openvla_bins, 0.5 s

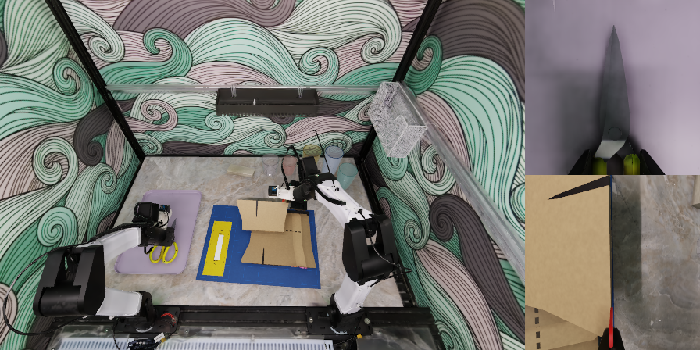R 95 99 901, -39 32 86, 6 -93 37, 2. L -374 248 927, 2 32 95, 100 5 -3, 34. Camera 887, 0 -65 -76

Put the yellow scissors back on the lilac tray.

128 128 128 128 128 128 0 128 128 128 128 129 127 52
